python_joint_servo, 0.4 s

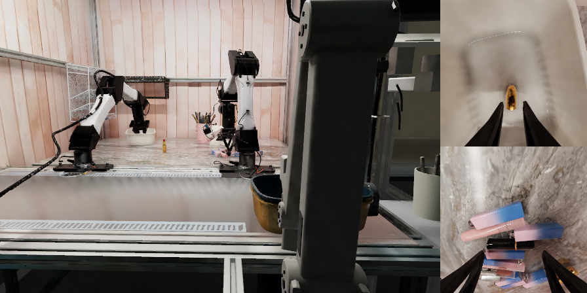R joints 14 97 61 -54 1 -82, 280 -236 39, 0 0 -100, 99 11 0, 94. L joints -5 141 123 -47 -4 -9, 580 268 40, 42 4 -91, 8 -100 -1, 32. Camera -974 -237 278, 98 3 -19, 3 -100 0
right.servo_j([0.245, 1.693, 1.073, -0.951, 0.017, -1.436])
right.gripper.move(0.094)
left.servo_j([-0.086, 2.468, 2.155, -0.815, -0.070, -0.150])
left.gripper.move(0.032)

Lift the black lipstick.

right.servo_j([0.246, 1.726, 1.035, -0.894, 0.020, -1.440])
left.servo_j([-0.073, 2.122, 1.699, -0.469, 0.012, 0.010])
left.gripper.move(0.040)
